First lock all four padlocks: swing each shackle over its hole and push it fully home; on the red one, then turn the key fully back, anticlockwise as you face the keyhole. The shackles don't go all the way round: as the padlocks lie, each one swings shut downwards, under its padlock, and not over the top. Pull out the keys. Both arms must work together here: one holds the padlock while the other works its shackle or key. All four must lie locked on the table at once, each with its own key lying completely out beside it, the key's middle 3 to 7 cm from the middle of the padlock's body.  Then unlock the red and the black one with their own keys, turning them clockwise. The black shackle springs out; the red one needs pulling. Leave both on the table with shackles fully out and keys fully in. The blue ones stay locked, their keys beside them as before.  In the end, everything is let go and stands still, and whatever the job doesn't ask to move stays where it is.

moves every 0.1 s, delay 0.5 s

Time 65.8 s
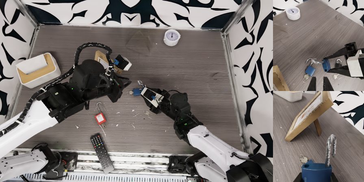C571 R506664311431534564553464577038 L491634310568557545562486423013

R492454507533492502490 L505496500
R493455508533493501490 L505496500
R493454508534493501490 L505496501
R493452508535493501490 L505497501
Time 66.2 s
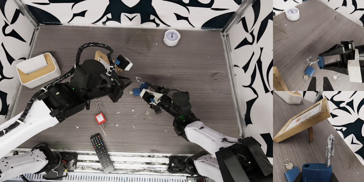C571 R506661315428523565545445570038 L492634310569557545562486423013

R493453506531494503490 L503498501
R493452504526495504490 L502499500
R493452503522495506490
R494455502519496506490
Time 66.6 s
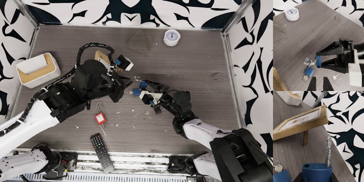C571 R506660317426517565539432562038 L493633309569557545561487422013

R494457502518496506490
R494458502517496506490
R495461502515497506490
R497469500512498505490
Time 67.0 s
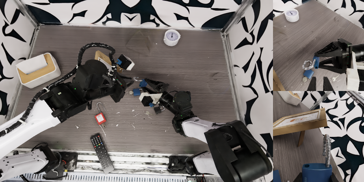C571 R506659318425512565535424555038 L493633310569556545562486423013

R499478499509499504490
R501485499506499503490
R501489500504500502490
R501494500
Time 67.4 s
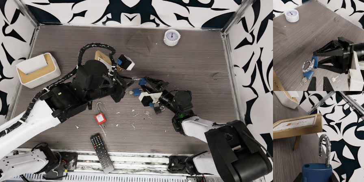C571 R504654319423506564536421550038 L494633310569556545562486423013

R500498500
hold
R500503501
R500503501
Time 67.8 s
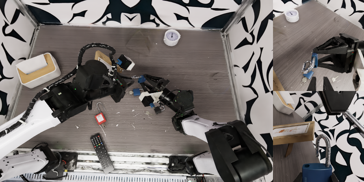C571 R504648319422499563537419544038 L494633310569556545562486423013

R500503501
R500503501
R500503501
R500503501
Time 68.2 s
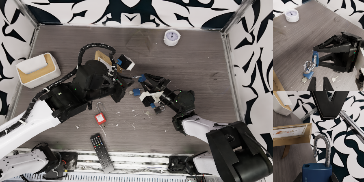C571 R504647319422497563538418543038 L494633310569556545562486423013

R500503501
R500503501
R500503501
R500503500
R500503500 L500500503500500500520
R500503501 L500500506500500500520
R501503501 L501500509500500500511
R501502500 L500500511
R500502500 L501500512
L501500512
L503501512
L505502511
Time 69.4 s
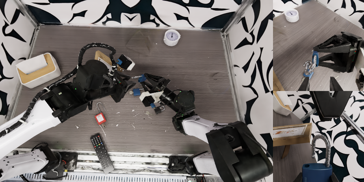C571 R504647319422498563538418543038 L494633310569556545562486423031

L507504510
L508505510
L508506509
L507505508
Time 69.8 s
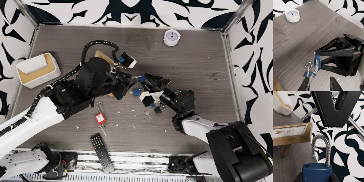C571 R504648319422498563538418544038 L495634313568557546563486423031

L504505506
L501505503
L500504502
L498508499501501500500
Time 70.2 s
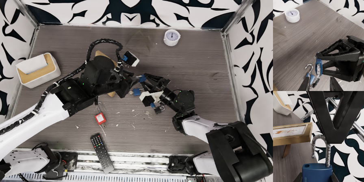C571 R504648319422498563538419544038 L498637315568557545563486423031

L495513496
L494514495501501502500
L494510494503503503486
L494505494506504504486
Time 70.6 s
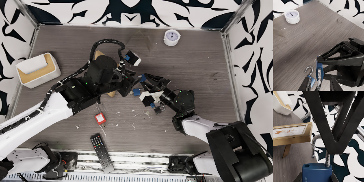C571 R504648319422498563538419544038 L499637316569555546562487423031

L495501495506504503492
L495499495505503502500
L496496496504503501500
L496496496503502500500
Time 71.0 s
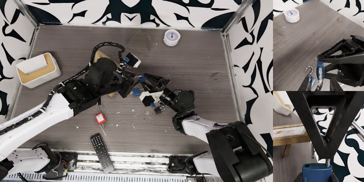C571 R504648319422498563538419544038 L498640316569556546563487423026

L495497496
L495497496
L496497497
L498498499
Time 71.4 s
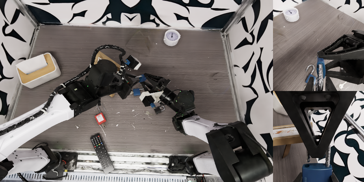C571 R504648319422498563538419544038 L498642315568557546561490421019

hold
L499502500
hold
hold
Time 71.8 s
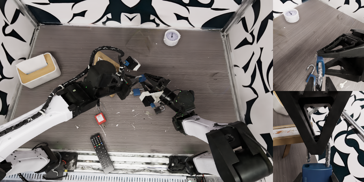C571 R504648319422498563538419544038 L497640315569555547560492420019

hold
L500501500499500500482
L500501499499500500482
L500501499499500500495
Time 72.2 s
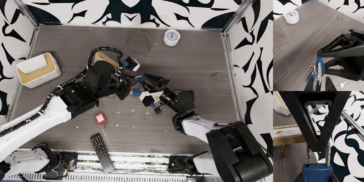C571 R504648319422498563538419544038 L497641314569555547560493420019

hold
hold
hold
L502502501
L504504503
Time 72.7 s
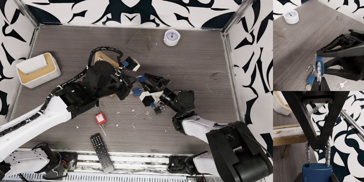C571 R504648319422498563538419544038 L497641314569555546559492420005

L505505504
L507507506
L507507506
L507507506
L506506505
L506506505
L505505504
R498497498 L503503503
R497496497502498500490 L502502501
R496495496502497500490
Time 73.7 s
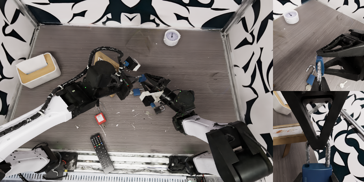C571 R505648320423499564538419544038 L498641315569555546559492420005

R496495496502497500490
R496495496502497500490
R496495496502497500490
R496495496502497500490
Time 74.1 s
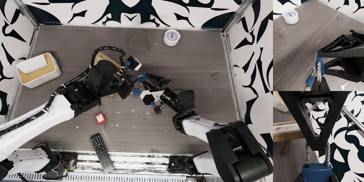C571 R506649321425500566539419544038 L499642316569555546560492420005

R497495497502497500490
R497495497502498500490 L501500499499500500496
R497495497502498500490 L501500499498499499496
R497495497502498500490 L501500499497498498496
R497496497502498500490 L501500499496497497496
R497495497502498501490 L501500499496497497496
R497495498502498501490 L501500500496497497496
R497495498502498501490 L501499500496497497496
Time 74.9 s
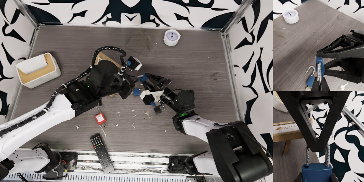C571 R505649320424500565539420545038 L499642316569556546560491421005

R498495498502498501490 L501500500496497497496
R498496498 L501499500496497497496
R498496498 L501499500496497497496
R498496498 L501499500496497497496
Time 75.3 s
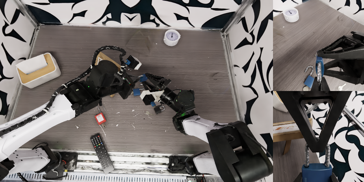C571 R505649320424500565539420545038 L499642316569556546563487423005

R498496499 L501499500496497496496
R499496499 L501500501497499498496
R499496499 L502501502499500499496
R499496499 L503502503500501500496
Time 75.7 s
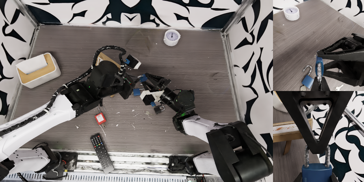C571 R505649320424500565538420545038 L499643316569556547564483425005

R499496499 L504503504502502501496
R499497499 L504503504503503501496
R499498500 L503503504504504502496
R499498500 L503503504504503502496
